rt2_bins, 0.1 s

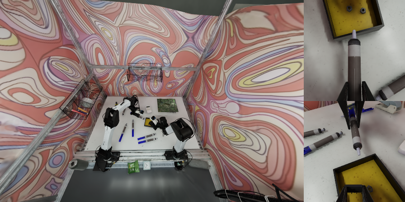R 298 -69 53, 44 79 -42, 85 -52 -8, 24. L 380 65 67, -20 -40 -90, -91 42 1, 19. Camera -135 -55 921, 66 -3 -75, -2 -100 3

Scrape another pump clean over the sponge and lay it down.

0 130 127 133 130 124 129 255 131 132 135 128 128 133 255
